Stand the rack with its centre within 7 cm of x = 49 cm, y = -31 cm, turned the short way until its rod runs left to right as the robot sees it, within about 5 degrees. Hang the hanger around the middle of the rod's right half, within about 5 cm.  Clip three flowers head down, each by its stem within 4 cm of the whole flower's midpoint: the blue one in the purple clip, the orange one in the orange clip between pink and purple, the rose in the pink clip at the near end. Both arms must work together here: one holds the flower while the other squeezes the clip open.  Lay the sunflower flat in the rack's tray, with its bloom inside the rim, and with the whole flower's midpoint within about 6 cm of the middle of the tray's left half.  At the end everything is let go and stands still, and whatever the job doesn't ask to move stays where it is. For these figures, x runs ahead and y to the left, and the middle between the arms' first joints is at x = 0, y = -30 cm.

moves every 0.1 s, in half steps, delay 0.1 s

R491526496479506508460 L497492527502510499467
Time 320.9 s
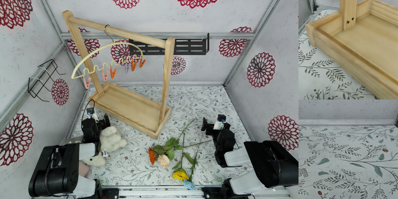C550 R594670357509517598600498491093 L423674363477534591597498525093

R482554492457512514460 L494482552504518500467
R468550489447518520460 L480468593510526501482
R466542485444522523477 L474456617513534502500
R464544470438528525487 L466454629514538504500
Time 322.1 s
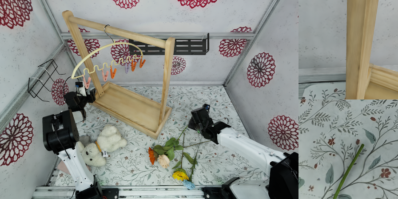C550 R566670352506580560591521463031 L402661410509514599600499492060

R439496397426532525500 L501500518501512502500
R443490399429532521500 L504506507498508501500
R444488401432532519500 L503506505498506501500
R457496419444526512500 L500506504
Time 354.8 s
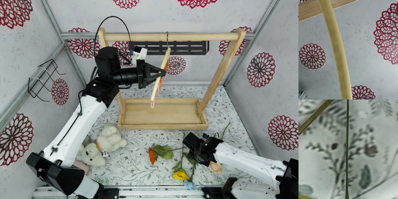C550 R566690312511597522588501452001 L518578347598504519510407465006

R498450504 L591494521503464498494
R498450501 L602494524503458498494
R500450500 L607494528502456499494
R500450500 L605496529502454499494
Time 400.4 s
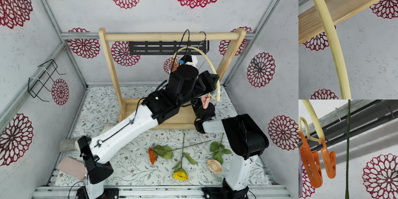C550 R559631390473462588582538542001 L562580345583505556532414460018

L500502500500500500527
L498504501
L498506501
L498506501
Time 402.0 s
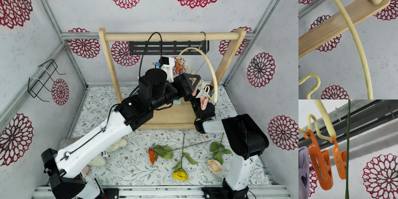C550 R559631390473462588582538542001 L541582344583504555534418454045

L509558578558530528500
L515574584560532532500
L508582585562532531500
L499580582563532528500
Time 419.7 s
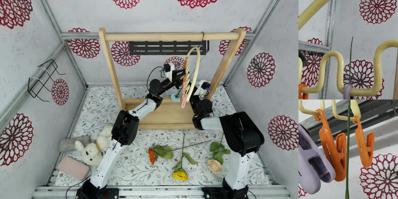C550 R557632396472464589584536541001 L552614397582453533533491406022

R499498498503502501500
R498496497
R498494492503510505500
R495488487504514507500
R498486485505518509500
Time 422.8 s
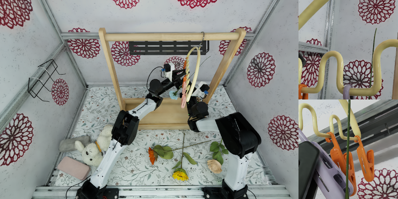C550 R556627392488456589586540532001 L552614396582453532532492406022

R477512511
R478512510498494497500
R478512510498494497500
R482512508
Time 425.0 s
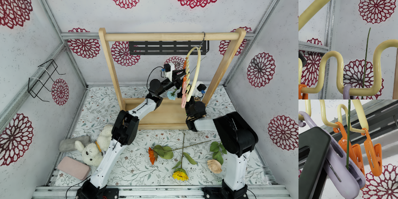C550 R552628393485457589586539534001 L552614396582454533532491406029

R501500497 L503516510459516485514
R504500495 L507516500472512488500
R504498495 L509524499482508492500
R504498495 L509528499484506493500
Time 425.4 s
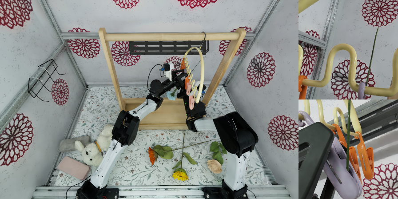C550 R552628393484457589586539534001 L554617397582455534525474407042

R504498495 L504522502490502494500
R505498497 L499516505493500495500
R505498497 L483512498497498495500
R503496498 L469510490501498495500
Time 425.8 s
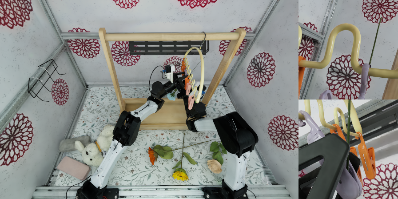C550 R552628392484457589586539534001 L555619396583456534523471407042

L458516488503500501500
R499488498 L454504481504502507500
R499484498 L454490473508504525500
R501482497 L455480471513506541500
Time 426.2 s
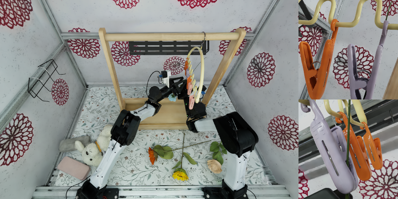C550 R553630393485459590586539532001 L549630396584462538526467409042

R501482497 L450468469518508554500
R502482499 L441462467522508561500
R502484499 L435460468523506563500
R502484499 L434464471523506563500
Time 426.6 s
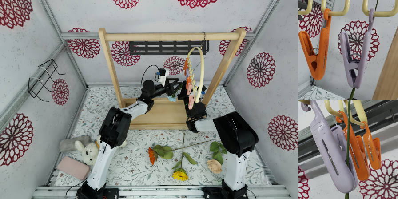C550 R553630393484459590586539533001 L543628393592482534530478407042

R502484499 L446466476521504548500
R502484499 L458466480519502536500
R502486496 L473470486515502521500
R502488496 L484464489513502511500
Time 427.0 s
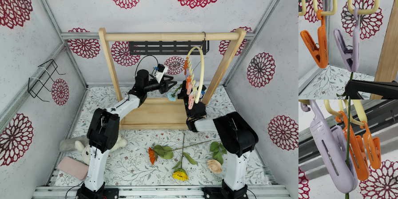C550 R553630393484459590586539533001 L536627391595503532533493406042

R502488496 L485454490513502502500
R502490496 L485444490513502499500
R502490496 L485438490514500496500
R502490496 L485436490513500495500
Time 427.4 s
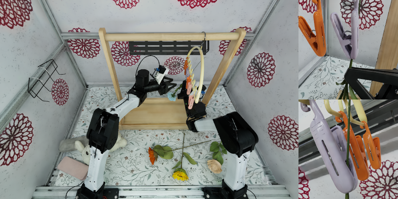C550 R553630393484459590586539533001 L536629390595506532532494405042

R502490496 L486440492513500495500
R502490496 L490454494510500497500
R501492497 L496478498
R501494497
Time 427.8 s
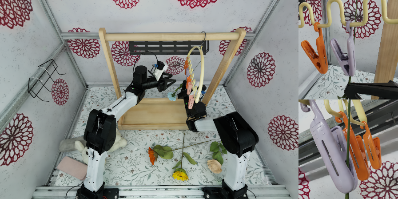C550 R553629393485458590586539533001 L534619389595502532532500405042

R499496498 L504516502
L502516503
L502516503
L504516502
L502514503
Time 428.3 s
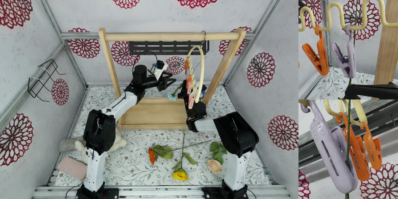C550 R553629392485457589586539533001 L534619389595502532532500405042

L502514503
L501512502
L501512502
L501512502
L501512502
L501512502
L501512502
L501510502
L501508502
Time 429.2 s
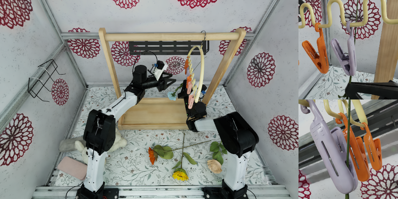C550 R553628392485457589586539533001 L534620389595502532532499405042

L501506502
L501506502
L501504502
L501504502
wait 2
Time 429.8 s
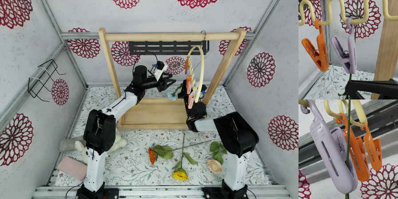C550 R553628392485457589586539533001 L534621389595503532532499405042

hold
hold
hold
R500502500498500501530 L500494488502510499500
R500502500498500501530 L500490477502520499500
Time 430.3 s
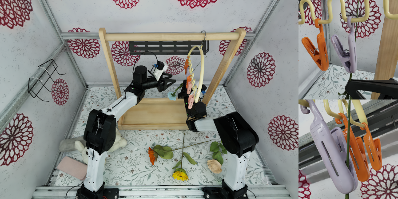C550 R553628392485457589586539533011 L534621389595503531531499405042

R500504500498500501519 L500484456499536498500
R499516505 L496476442501548497500
R501534490484502496500 L493466432501554497500
R506548475476502495500 L490460424502556499500
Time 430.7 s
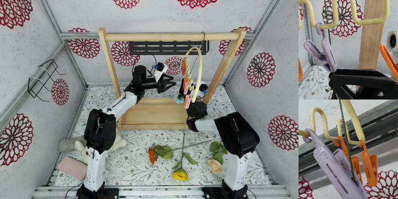C550 R553626391485454588585539535030 L534621383599502514514498401042

R515564459468500493500 L492466431500548500500
R526572453466502494500 L492474440500542500500
R530578445458502499500 L494484462498528501500
R532582440449502504500 L494488478498516501500
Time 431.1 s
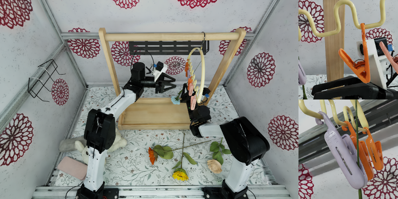C550 R555629384484464592586541531030 L534617375600501495495500400042

R527576424443502513500 L494488490497508499500
R522574411439504519500 L494488494
R518590401433504523500 L494488497
R520612400425506523500 L495488499
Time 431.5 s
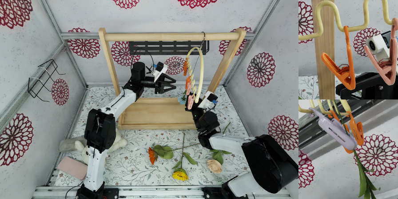C550 R559631370485480597581554524030 L534617373599501490490499401042

R520634407420508522500 L495490499
R518648415415508517500 L496490500
R510652429411508515500 L497490499
R504650440409508511500 L499490498
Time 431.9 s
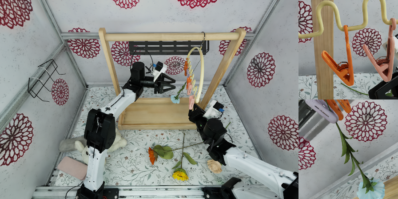C550 R560636356484504599570571509030 L533617373599501489489497401042

R497636448411510510500 L500492500
R492610451417512512500 L500494500
R492598442419514513500 L500496500
R491598433419514513500
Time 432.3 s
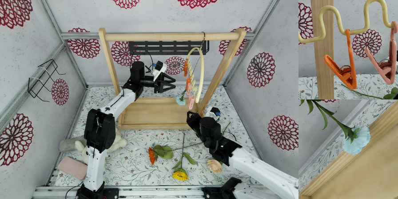C550 R557648350483540590561576478030 L533616373599501489489498401042

R492606419419514513500
R494610406418514514500
R494604395418514514500
R493594393418514511500
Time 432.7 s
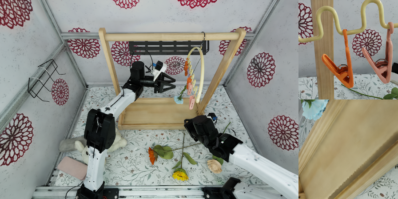C550 R554657342481562576552572454030 L533616373599501489489498401042

R490582392420514510500
R490572392419516508500
R491562394422518506500
R491554398425518502500
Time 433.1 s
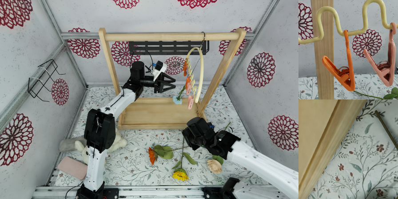C550 R549665328476584550542555428030 L533616373599501489489498401042

R496552419439516499500
R501550439451512496500
R511544459465508492500
R513534471476504491500
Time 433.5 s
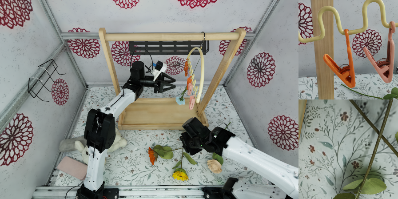C550 R546669321475591533536541416030 L533616373599501489489498401042

R513526479482502490500
R515522482487502489500
R516522484487502489500
R516522484488502488500
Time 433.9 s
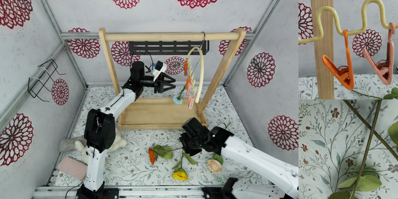C550 R546670320475592530535537414030 L533616373599501489489498401042

R512520486489500490500
R510512489494500494500
R506506494
R503502498
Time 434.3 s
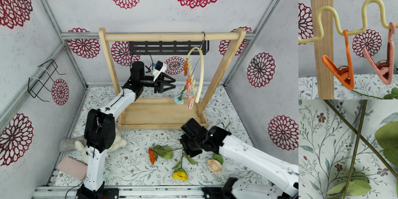C550 R548672318479594526536532412030 L533616373599501489489498401042

hold
hold
hold
hold
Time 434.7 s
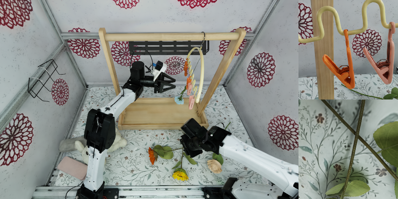C550 R548672318479594526536532412030 L533616373599501489489498401042

hold
hold
hold
hold
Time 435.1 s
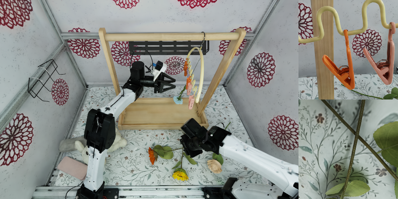C550 R548672318479594526536532412030 L533616373599501489489498401042

hold
hold
hold
hold
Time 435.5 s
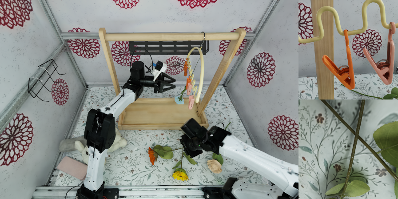C550 R548673318479594526536532412030 L533616373599501489489498401042

hold
hold
hold
hold
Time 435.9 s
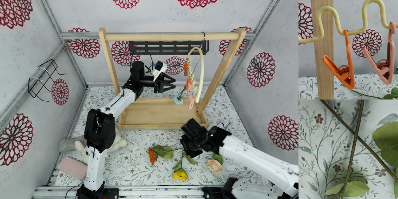C550 R548673318479594526536532412030 L533616373599501489489498401042

hold
hold
hold
hold
